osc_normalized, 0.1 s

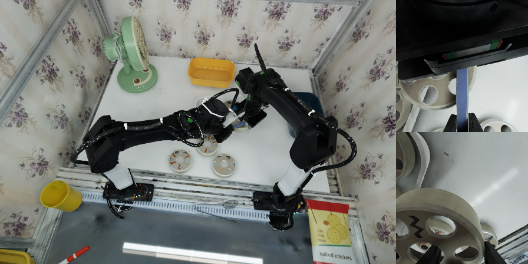R 270 -158 155, -1 0 -100, -72 -70 1, 40. L 231 -93 176, 38 -66 -65, -87 -50 0, 10. Camera -196 8 894, 49 3 -87, 7 -100 0

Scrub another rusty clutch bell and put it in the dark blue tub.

[0.000, 0.000, 0.000, 0.000, 0.000, 0.000, 1.00, -0.010, 0.004, 0.031, -0.012, -0.011, -0.003, 1.00]
